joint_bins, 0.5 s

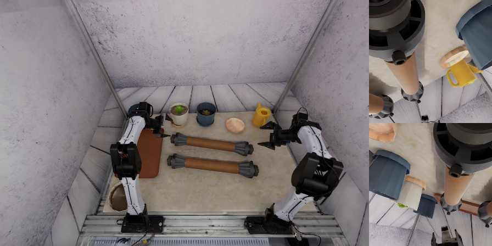R joints -22 103 88 -64 -50 81, 389 -326 195, 42 66 -63, -91 27 -33, 86. L joints -1 119 108 -58 47 -80, 470 184 183, 25 -72 -65, 88 -11 46, 87. Camera -123 50 924, 65 5 -76, 1 -100 -5

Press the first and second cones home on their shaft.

128 129 130 125 129 128 254 128 129 130 126 128 130 254
